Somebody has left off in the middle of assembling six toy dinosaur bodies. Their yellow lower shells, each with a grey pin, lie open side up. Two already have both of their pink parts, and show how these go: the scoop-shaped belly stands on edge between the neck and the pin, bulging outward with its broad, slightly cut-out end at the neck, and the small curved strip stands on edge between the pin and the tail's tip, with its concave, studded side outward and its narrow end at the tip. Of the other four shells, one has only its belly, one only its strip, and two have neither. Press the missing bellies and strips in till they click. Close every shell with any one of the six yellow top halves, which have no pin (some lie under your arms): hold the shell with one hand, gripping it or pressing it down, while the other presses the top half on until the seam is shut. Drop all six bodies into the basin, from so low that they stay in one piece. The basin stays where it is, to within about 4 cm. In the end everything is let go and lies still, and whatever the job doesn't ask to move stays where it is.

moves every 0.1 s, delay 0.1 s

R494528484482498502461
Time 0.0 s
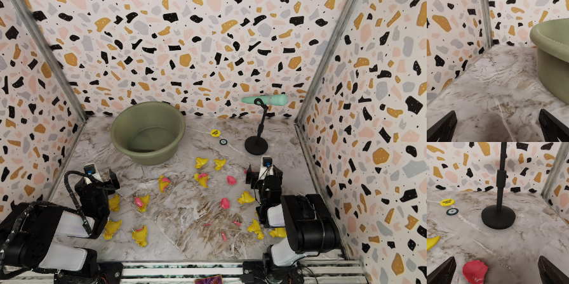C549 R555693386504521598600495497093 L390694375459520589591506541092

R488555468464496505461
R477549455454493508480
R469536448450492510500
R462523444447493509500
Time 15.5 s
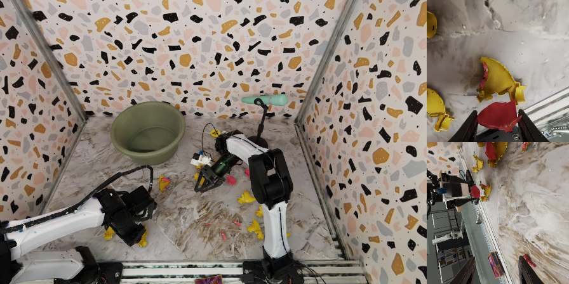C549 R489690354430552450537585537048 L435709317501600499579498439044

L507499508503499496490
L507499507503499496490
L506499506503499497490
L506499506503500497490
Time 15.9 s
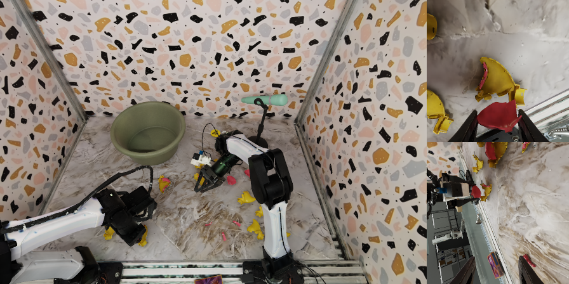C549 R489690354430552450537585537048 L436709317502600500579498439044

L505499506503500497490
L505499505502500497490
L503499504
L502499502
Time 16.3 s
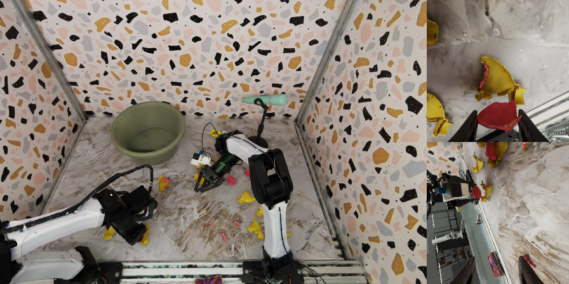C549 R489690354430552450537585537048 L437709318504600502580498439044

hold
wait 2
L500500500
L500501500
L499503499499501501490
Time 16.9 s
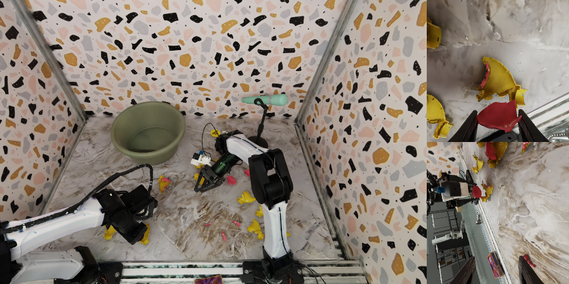C549 R489690354430552450537585537048 L437709319505600502580498440044

L498506498
L497508498498501503490
L497509499498501504490
L498510500497500503490
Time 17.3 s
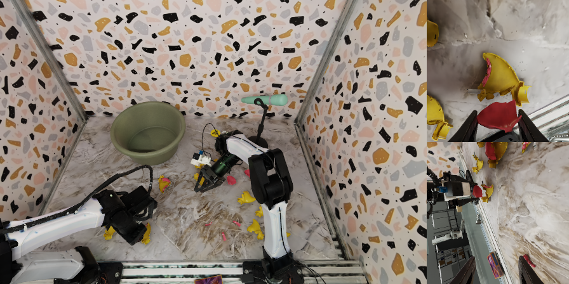C549 R489690354430552450537585537048 L436710319504600502580498440044

L497511500498500503490
L496512499498500503490
L496512498
L496510498
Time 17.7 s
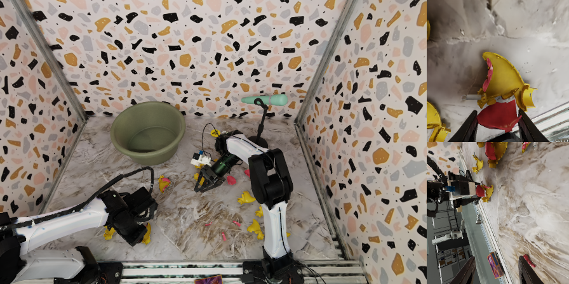C549 R489690354430552450537585537048 L436713318502600500580498440044

L495508498
L497505499
L498503500
L498503500
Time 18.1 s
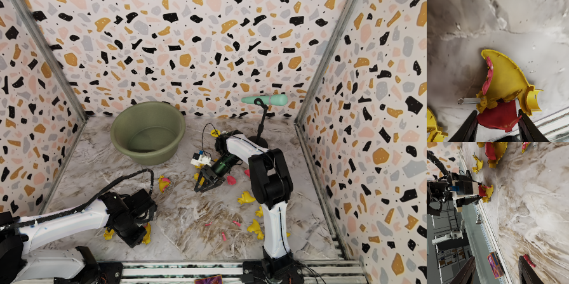C549 R489690354430552450537585537048 L435715318501600499580498440044

L498503500
L498503500
L497503499
L497503499
L497503499
L497503499
L497503499
L497503499
L497503499
L497503499
L498502500
L500500500500500500490
L498497498499500501490
L495494495498499503490
L498485498498499503490
L502476500498499502490
L509469505
L516466510501500499490
L512476506
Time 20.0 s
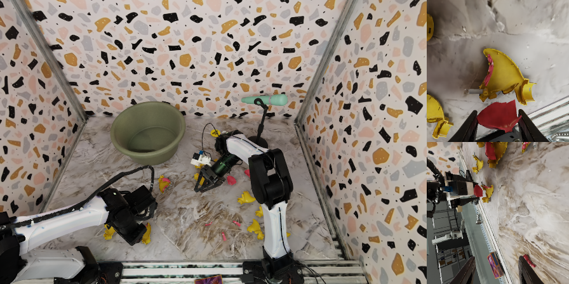C549 R489690354430552450537585537048 L436710319501600498580499440044

L506485502
L501492498
L502492499
L503492500
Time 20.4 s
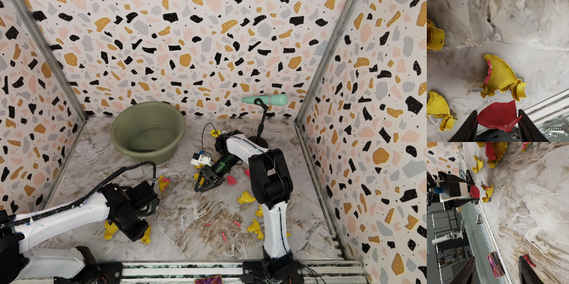C549 R489690354430552450537585537048 L437707320501600499580499439044

L504492500
L504493501
L502496500
hold
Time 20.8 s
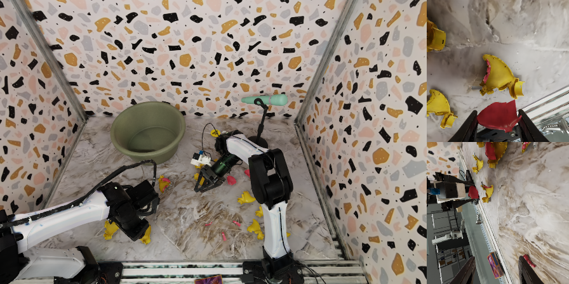C549 R489690354430552450537585537048 L438705320501600499580499440044

hold
hold
hold
hold
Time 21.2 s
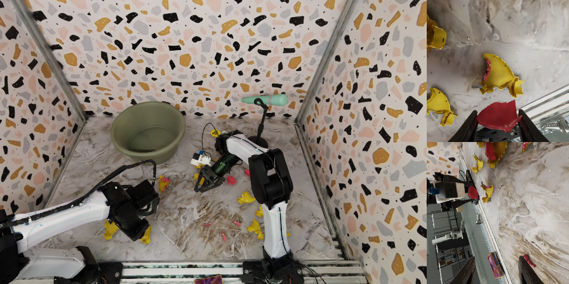C549 R489690354430552450537585537048 L438705320500600498580499440044

L505501505502502498490
L510503509504503495490
L510507509504504496490
L508511507503504496490
L503513503501503499490
L499514499
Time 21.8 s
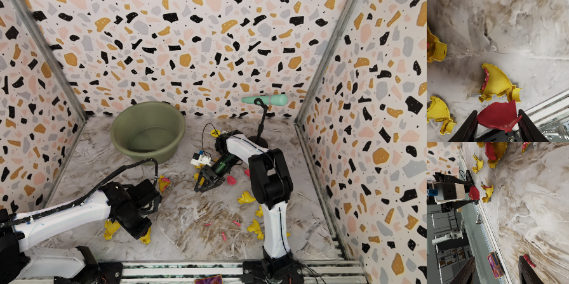C549 R489690354430552450537585537048 L440706322504600501579498439044

L498511498
L498508498
L498506499
L498506498
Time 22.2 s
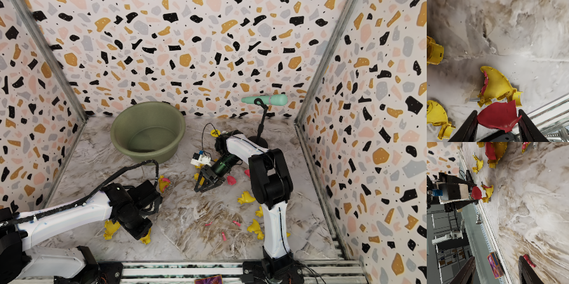C549 R489690354430552450537585537048 L441707322504600501579498439044

L498506498
L498506498
L498505498
L499503499
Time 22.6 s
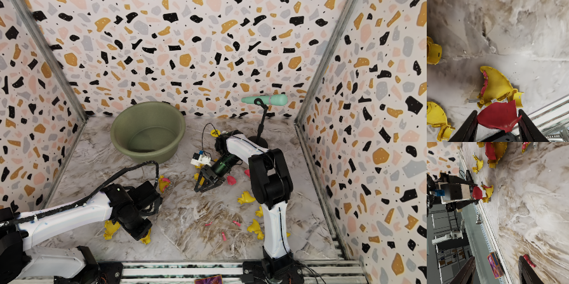C549 R489690354430552450537585537048 L440708322503600501579498438044

hold
hold
hold
L499501500
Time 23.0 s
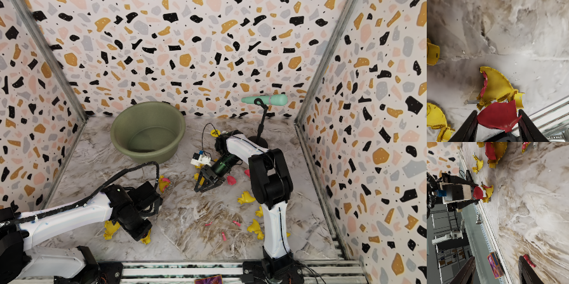C549 R489690354430552450537585537048 L440709322503600501578498437044

L499502500
L498504500499500502490
L497506500498500503490
L497508500498500504490
L497508501498500504490
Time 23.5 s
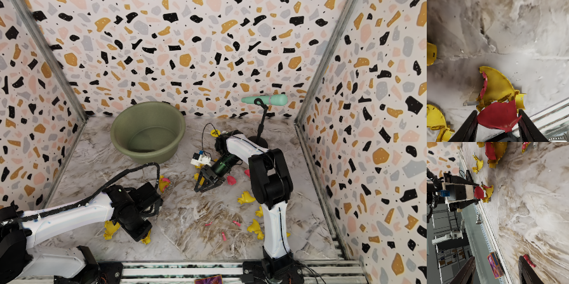C549 R489690354430552450537585537048 L440710321502600500578499437044

L497509501498500503490
L497509501
L496510500
L495510499
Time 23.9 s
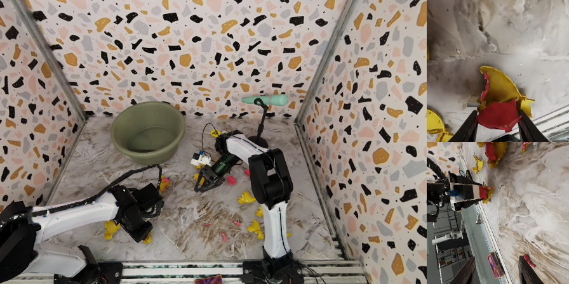C549 R489690354430552450537585537048 L439713321499600498577499436044

L495509498499499501490
L495509498
L494508497
L494508497498498502490
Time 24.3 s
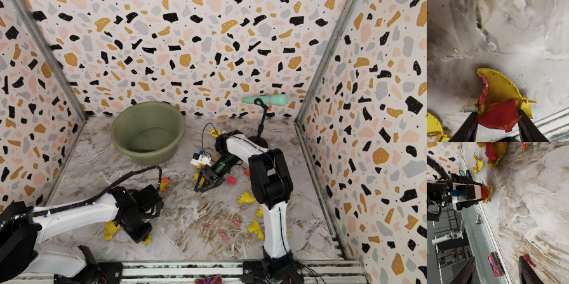C549 R489690354430552450537585537048 L439714321499600498577499436044

L494508497498498502490
L494508497498498502490
L494508497498498502490
L494508497498498502490
L494508497498498502490
L494508497498498502490
L494508497498498502490
L494508497498498502490
L494508497498498502490
L494508497498498502490
L494508497498498502490
L494505497
L493503496499499502490
L496497498500499500490
L500492500502500497490
L501489501503500497490
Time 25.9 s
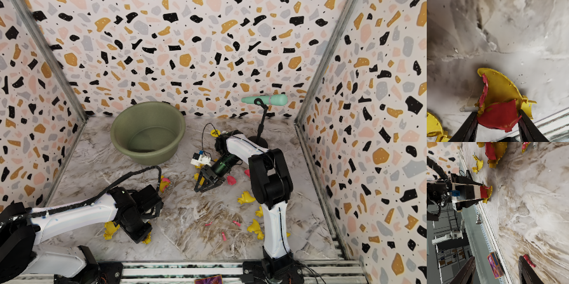C549 R489690354430552450537585537048 L439714321500600499577499436044

L502488502503500496490
L501491501502500498490
L501494500
L501495500
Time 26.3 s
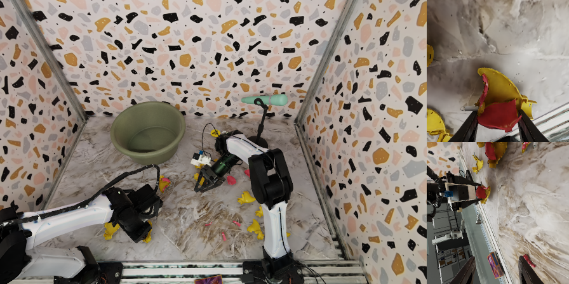C549 R489690354430552450537585537048 L439712321503600501576499436044

L500495501
L500495501
L500495501
L501495501
L501496502
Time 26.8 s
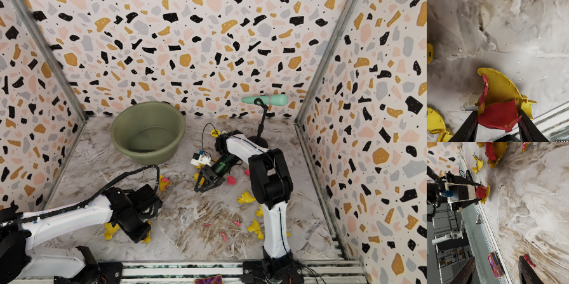C549 R489690354430552450537585537048 L439711321502600501576499436044

L502496502
L502497502
L502498502
hold
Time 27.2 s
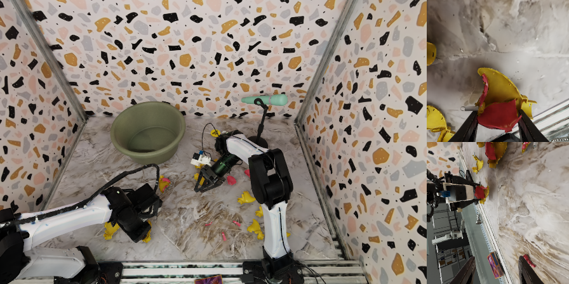C549 R489690354430552450537585537048 L439710321503600502576499436044

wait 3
L500506500498499502490
L499511500496499504490
L499510500496499504514
L500507500498500502507
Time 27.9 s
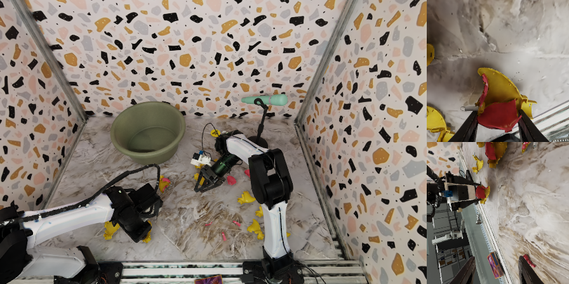C549 R489690354430552450537585537048 L439712321501600500577499436044

L502503501500500500506
L502502501
L501502501
L501502501
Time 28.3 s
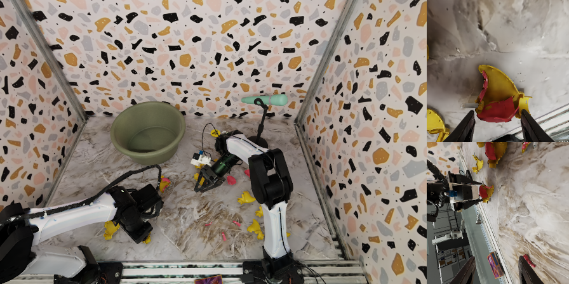C549 R489690354430552450537585537048 L439712321500600499577499436051

L501502501
R511503505506502496500 L499501499499500501500
R522507510513504491500 L497499498498500502500
R546502514521511486500 L497495497498500502507
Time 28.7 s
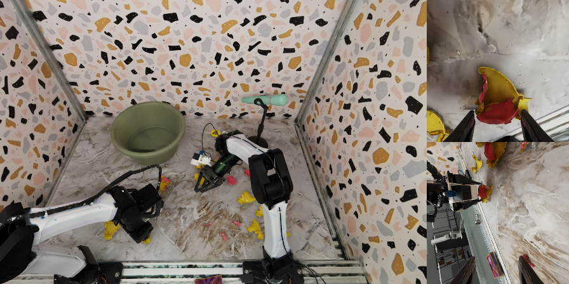C549 R490692354431554451538584538048 L439713321500600499577499436051

R565491519529517483500 L497492497498500502507
R580481523536524480500 L498487497498498502505
R586479526538528477500 L499484498498497502500
R588483526537532474500 L506481501500491501500
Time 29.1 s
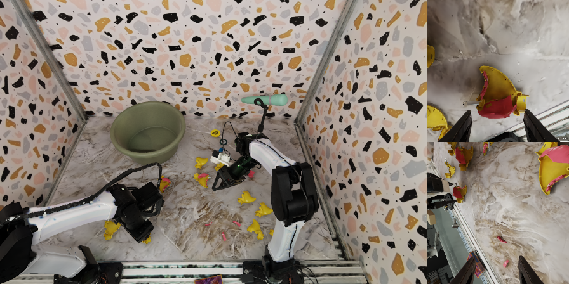C549 R510689357435573480558565548048 L440710322500600499577499436057

R590485527536536473500 L512481503501485500500
R591485528535539474500 L528487503500474500487
R591482528535541475500 L541493503499465501487
R585482525532540477500 L557502502498455503492
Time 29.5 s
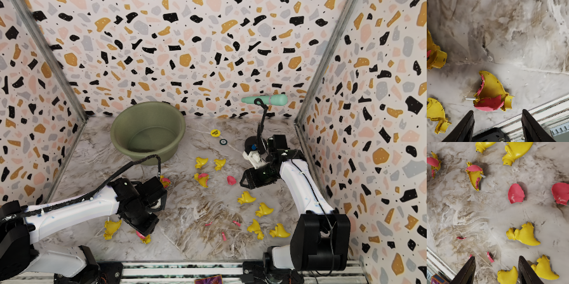C549 R537684361456586527587532538048 L447704324502600501586499448049

R578482522530538479500 L566506502498447503500
R560484518524530484500 L572508503499443503500
R546486516519523488500 L573509505500441502500
R529486516515515492500 L572508506501445501500
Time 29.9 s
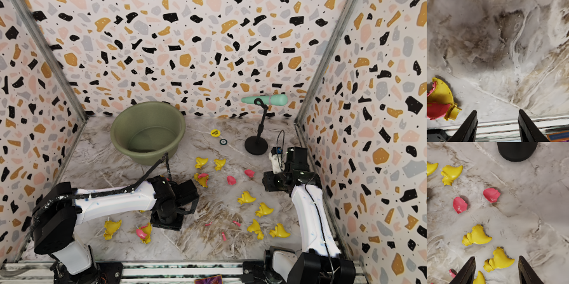C549 R558683363486583554599509512048 L471706326499600499600501490045

R518487514512509495500 L569508505501449501500
R512487513510506496500 L551507503500461502500
R510486512509505497500 L535506501499471502500
R509487511509504497500 L510504499498482504500
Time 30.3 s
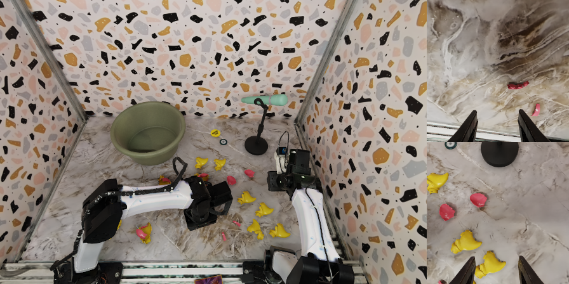C549 R561683364493581558600505505048 L496708328503600501594497533045

R508487511509504498500 L497503498498489505500
R506488510508503498500 L491503497498494505500
R504491508506502499500 L491503497498497505500
R502495505503501499500 L492503497499498504500
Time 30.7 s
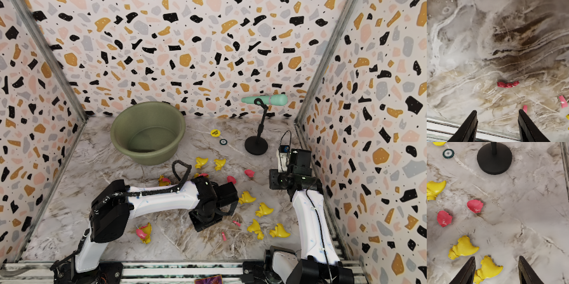C549 R563681366496578563600503502048 L499708329503600501590497543045

R501498502 L492503497499499504500
L493504498499500503500
L495504498499500503500
L496503498
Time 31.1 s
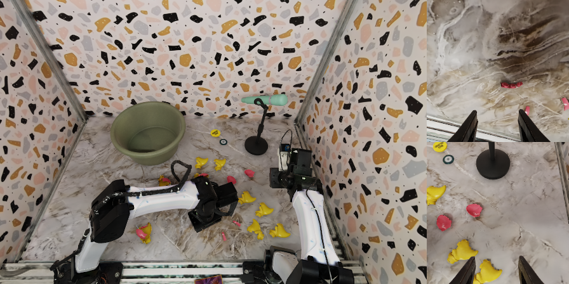C549 R563680367497577564600503502048 L498708328501600501589499545045

L497503499
hold
hold
hold
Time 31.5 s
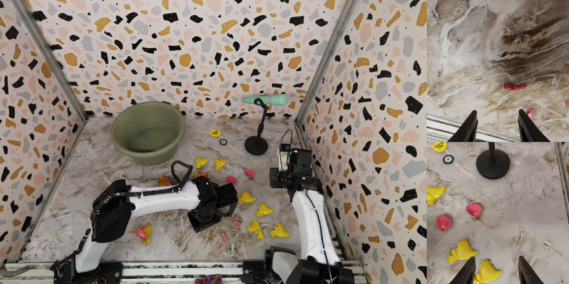C549 R563680367497577564600503502048 L497709328499600500589501545045

L503503503
L507506506500501499500
L512513511501500498500
L517517516
L518517518501499496500
L517515519501499496500
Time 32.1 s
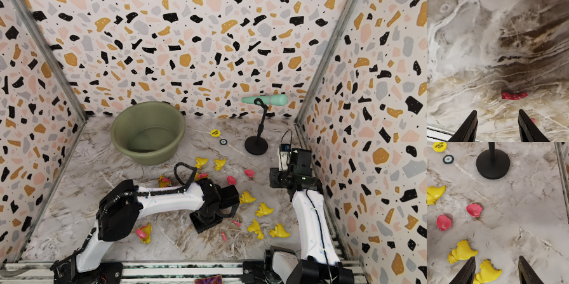C549 R563680367497577564600503502048 L499714329497600499589503545045

L512511514501499497500
L509508509501500497500
L506507506
L504506505
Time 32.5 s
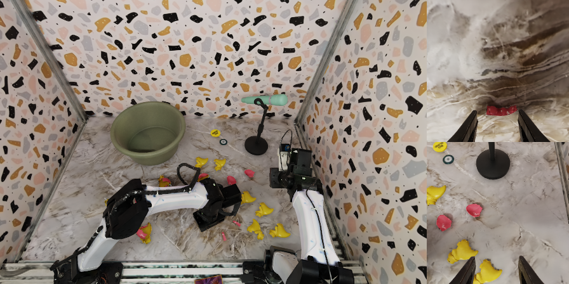C549 R563680367497577564600503502048 L501718332497600499589503546045

L503504504
L501504504
L500504503
L500504503
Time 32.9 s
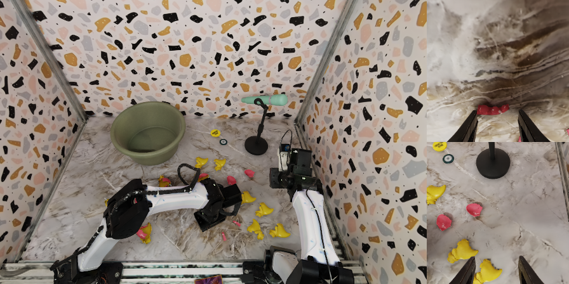C549 R563680366497577564600503502048 L502719332499600500589501546045

L500502503
L500502502
L500501502
L500501502
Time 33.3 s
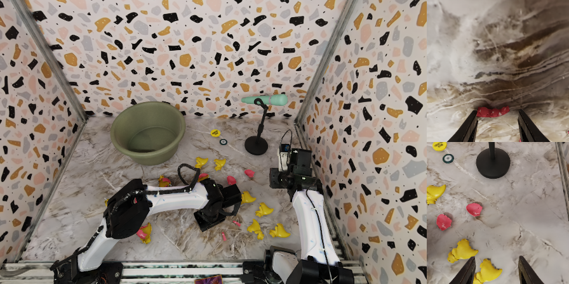C549 R563680366497577564600503502048 L502719333499600500589501546045

L500501502
L500501502
L500501502
L500501502
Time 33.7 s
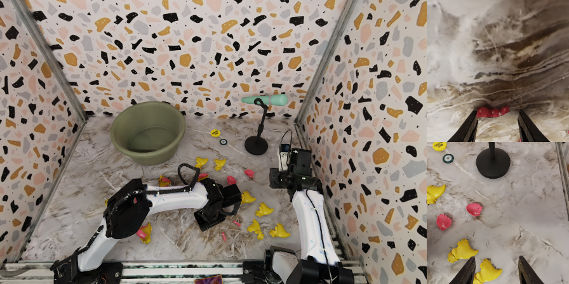C549 R563680366497577564600503502048 L502719333499600499589501545044

L500501502
L500501502
L500501502
L500501503
L499501503501500499500
L497501504
L494501505
L493501505
L492501504501499502500
L492501504
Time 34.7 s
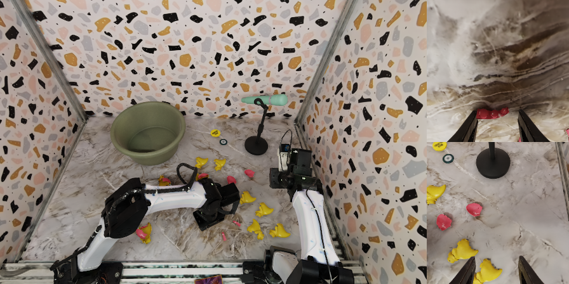C549 R563680366497577564600503502048 L502719333501600499589499545044

L493501503501500503500
L493501503501500503500
L493501503501500503500
L493501503501500503500
L493501503501500503500
L493501503501500503500
L493501503501500503500
L493501503501500503500
L493501503501500503500
L493501503501500503500
L493501503501500503500
L493501502501500503500
L494501501
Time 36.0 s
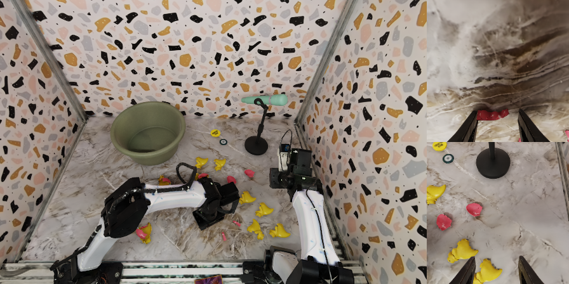C549 R563680366497577564600503502048 L501719334501600499589499546044

L495501499
L495501499
L495501499
L496501499
L496501499
L496501499
L496501499
L496501499
L496501499
L497501499
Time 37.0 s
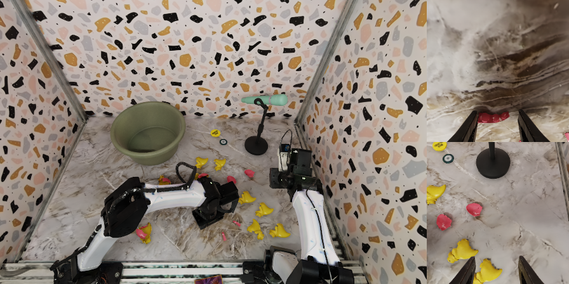C549 R563680366497577564600503502048 L501719334501600500589500546044

L497501498
L497501498
L498501498
L498501498
L498501498
L498501498
L498501498
L498501498
L498501498500500501460
L498501498500500501460
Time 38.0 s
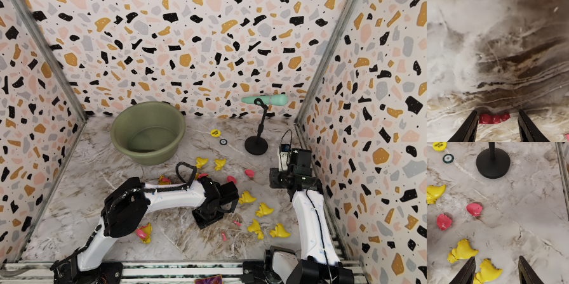C549 R563680366497577564600503502048 L500719335500600501589500546038

L500501496499500500470
L500501497499500500470
L500501497499500500470
R494508500495497499506 L500501497
R488516500489495498506 L500501497
R471531505478487496500 L497498496498500501490
